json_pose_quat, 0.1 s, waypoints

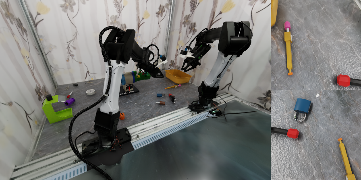R 205 -302 185, 19 58 -79, 96 -28 3, 32. L 250 -145 148, -19 -81 -55, -97 25 -3, 26. Camera -328 326 430, 80 -37 -48, -42 -91 0
{"right": {"position": [0.205, -0.302, 0.185], "rotation": [0.183, -0.754, -0.573, -0.266], "gripper": 0.032}, "left": {"position": [0.250, -0.145, 0.148], "rotation": [0.367, 0.535, -0.700, 0.299], "gripper": 0.026}}

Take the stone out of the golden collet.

{"right": {"position": [0.204, -0.303, 0.185], "rotation": [0.181, -0.754, -0.572, -0.266]}, "left": {"position": [0.274, -0.187, 0.091], "rotation": [0.313, 0.584, -0.687, 0.297]}}
